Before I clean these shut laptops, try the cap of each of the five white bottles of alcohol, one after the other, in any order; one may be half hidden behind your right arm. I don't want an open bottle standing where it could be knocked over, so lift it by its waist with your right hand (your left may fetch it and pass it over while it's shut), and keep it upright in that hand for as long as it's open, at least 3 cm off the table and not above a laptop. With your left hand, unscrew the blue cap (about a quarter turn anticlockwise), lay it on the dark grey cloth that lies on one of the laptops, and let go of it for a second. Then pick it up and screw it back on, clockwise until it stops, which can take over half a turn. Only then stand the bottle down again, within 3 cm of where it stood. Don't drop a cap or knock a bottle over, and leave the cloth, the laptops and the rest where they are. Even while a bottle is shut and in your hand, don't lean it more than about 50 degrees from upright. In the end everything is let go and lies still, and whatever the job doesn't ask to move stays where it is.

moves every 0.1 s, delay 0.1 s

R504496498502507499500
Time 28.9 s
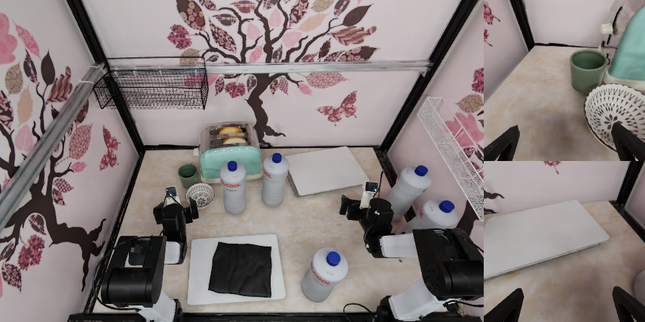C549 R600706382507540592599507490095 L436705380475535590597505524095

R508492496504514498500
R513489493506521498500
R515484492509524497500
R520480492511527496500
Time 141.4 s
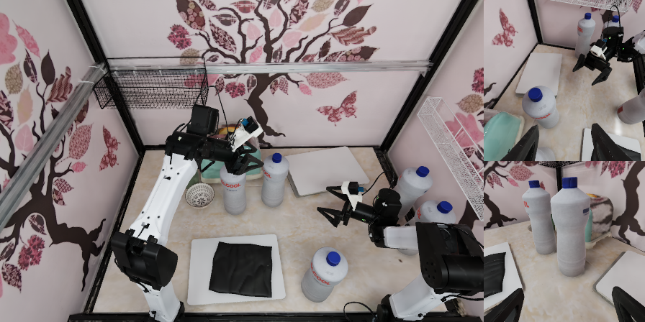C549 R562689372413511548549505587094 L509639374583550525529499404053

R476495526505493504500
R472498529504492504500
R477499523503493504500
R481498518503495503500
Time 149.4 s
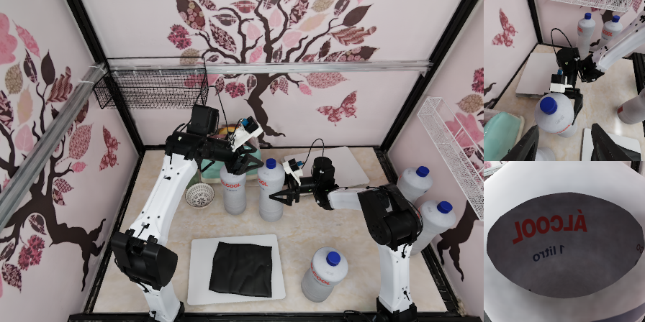C549 R519687380400505494495518598078 L509639374583550525529499404053

R500452487517496506490
R500452488517496506490
R499453488517496506490
R499455489516496506490
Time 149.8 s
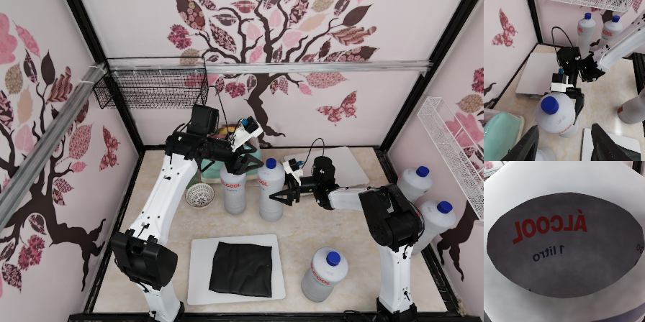C549 R519684378400505493494516599078 L509639374583550525529499404053

R499463492514497505490
R500475496511499504490
R500487500506500502490
R500496504
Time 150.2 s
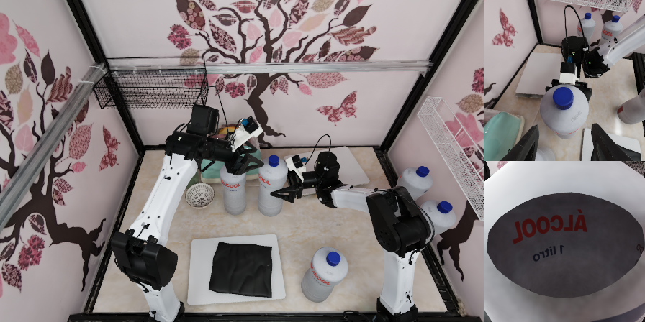C549 R519675375401501489489503599078 L509639374583550525529499404053

R500501505
R500501505
R500501505
R500501504
R500501504
R500501504
R500501503
R500501503
R500502502
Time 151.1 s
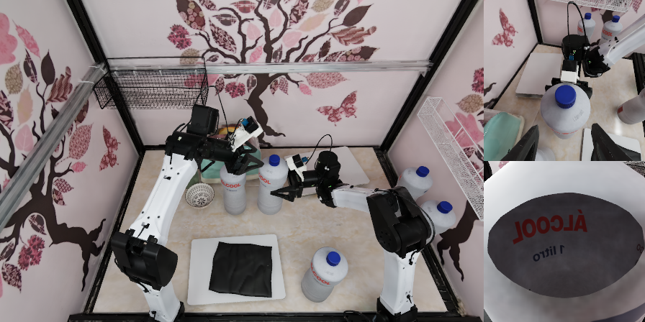C549 R519674376401501489489502599078 L509639374583550525529499404053

R500503501
R500503501
R500503500
R500502500
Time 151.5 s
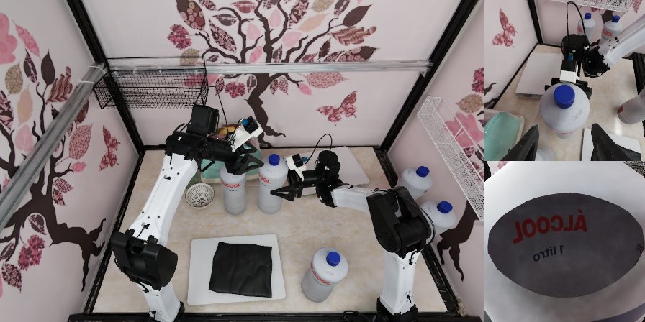C549 R519674376401501490490503599078 L509639374583550525529499404053

R500502500
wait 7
L511504503
L520508506
L524510508
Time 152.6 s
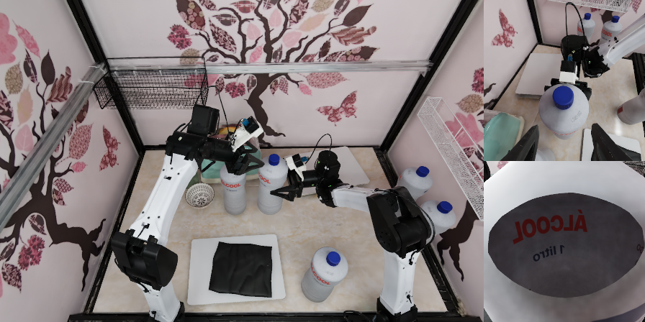C549 R519674376401501490490503599078 L512639373583550524528500404053

L521513511
L516513513499497500500
L513512512499497500500
L512511511
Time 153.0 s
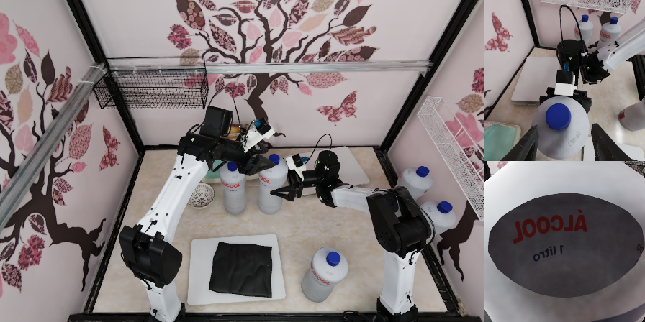C549 R519674376401501490490503599078 L518641375584549523527500404053

L510510510
L509510509
L508509508
L508508508
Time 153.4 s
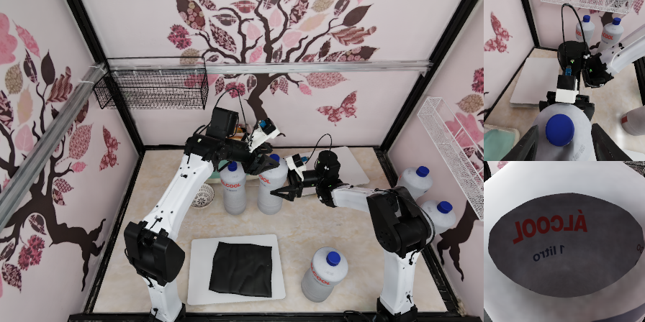C549 R519674376401501490490503599078 L522643376584549524527500404053

L507508508
L505507507
L503505506
L501503505
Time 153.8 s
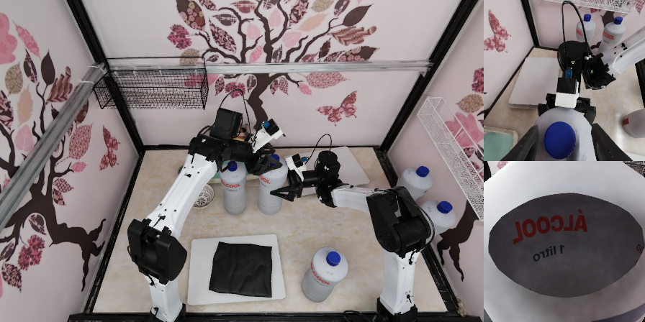C549 R519675376401501490490503599078 L523644377584549523527499404053

L501503505
L500503504
L500503504
L500503504
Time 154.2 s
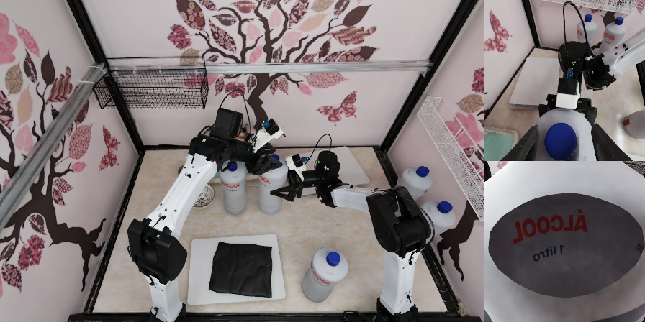C549 R519675376401501490490503599078 L523644377584549524528500404053

L500504503
L500503502
L500502501
hold
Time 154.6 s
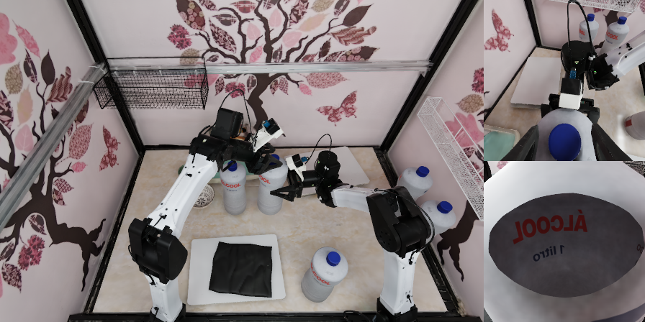C549 R519675376401501490490503599078 L523645378583550525529500404053

hold
hold
L500501499500500500460
L500501499500500500460
L500501499500500500466
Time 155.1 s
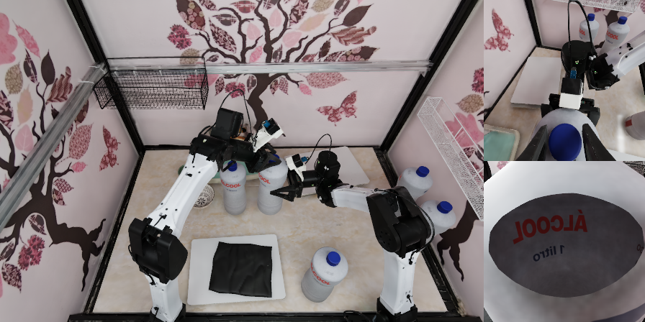C549 R519675376401501490490503599078 L523645378583550525529500404030

L500500499499500500471
L500500499499500500471
L500500499499500500471
R500499500500504500490 L500499500499493500490
R500499501500508500490 L499499501500485500490
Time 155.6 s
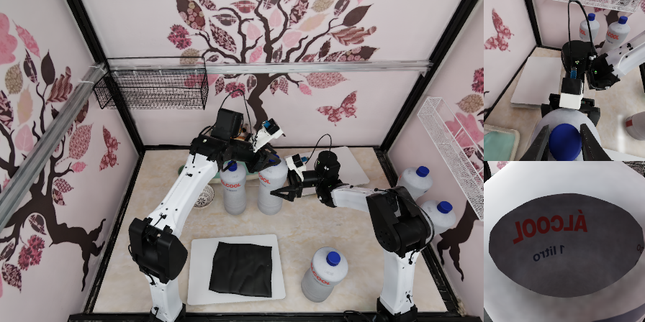C549 R519675376401501490490503599078 L523645378583549526530499405030

R500499500500512501490 L499499501500478501490
R500495501502514501490 L498494501501475500490
R499489504502517501490 L497488503502472500490
R498485507503520501490 L495484504503471499490
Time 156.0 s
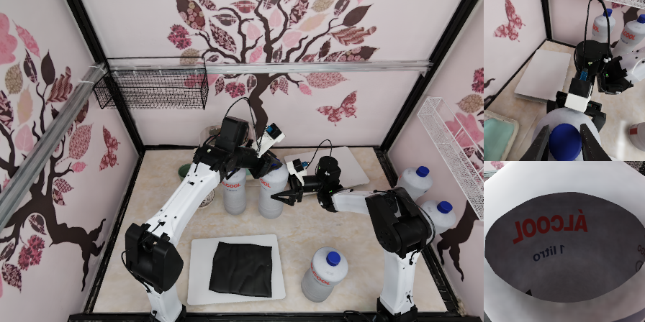C549 R520679375400502496496505600078 L524649378575553540548498412030

R497484506503520501490 L495484504503470499490
R498486505502520501490 L494486503503471498490
R498487505502519501490 L495487502502471498490
R499487504503518502490 L496486501503472497490
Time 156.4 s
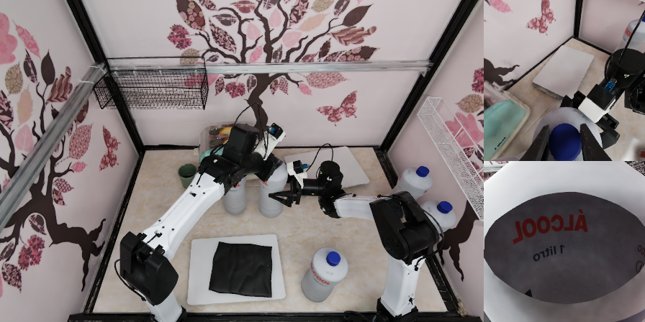C549 R519679376401504513513506599078 L523649380559554560571501429030

R499485504503517502490 L496484500503473497490
R499484502504517502490 L497483498504474497490
R499484501504517502490 L497481497504474497490
R500484501504517502490 L498480497504475497490
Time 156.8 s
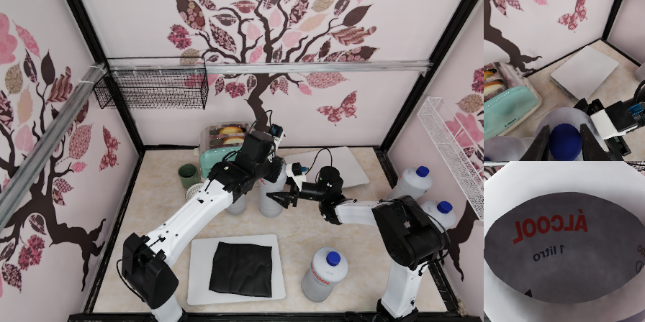C549 R519679377404505527527505596078 L522649381539554575588503453030

R501484501504516503490 L499480497503475497490
R502485503503517503490 L500481498503475497490
R502488502503517503490 L501484498502475497490
R502488501502516502490 L500485497502475496490
